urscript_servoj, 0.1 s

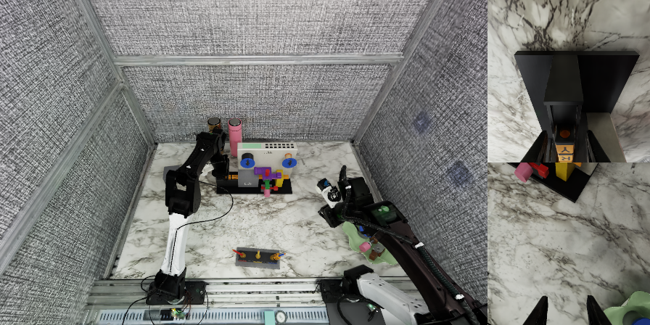R joints 16 55 52 -57 -4 -13, 228 -229 179, 47 20 -86, 48 -88 6, 35. L joints -14 139 129 -77 15 -104, 459 144 80, 0 -26 -97, 100 -1 0, 36. Camera -118 64 887, 63 0 -78, -1 -100 -1
servoj([0.2754, 0.9617, 0.9113, -0.9897, -0.0751, -0.2249]) # right
rq_move(158) # right
servoj([-0.2486, 2.4229, 2.2495, -1.3369, 0.2576, -1.8208]) # left
rq_move(156) # left

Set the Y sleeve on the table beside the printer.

servoj([0.1516, 0.8963, 0.8429, -0.7774, -0.1399, -0.2329]) # right
rq_move(156) # right
rq_move(157) # left
